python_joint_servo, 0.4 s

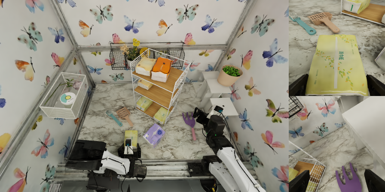R joints 3 39 22 -1 10 29, 296 -318 196, 94 -11 -32, -25 -88 -41, 89. L joints -97 86 23 -39 -62 -103, 137 156 48, 89 0 -46, 0 -100 -1, 89. Camera -118 60 878, 63 0 -77, -1 -100 -1
right.servo_j([0.057, 0.679, 0.375, -0.025, 0.170, 0.513])
right.gripper.move(0.089)
left.servo_j([-1.691, 1.504, 0.402, -0.686, -1.075, -1.795])
left.gripper.move(0.089)

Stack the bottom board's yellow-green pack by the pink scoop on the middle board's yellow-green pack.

left.servo_j([-1.725, 1.235, 0.578, -1.127, -0.963, -1.695])
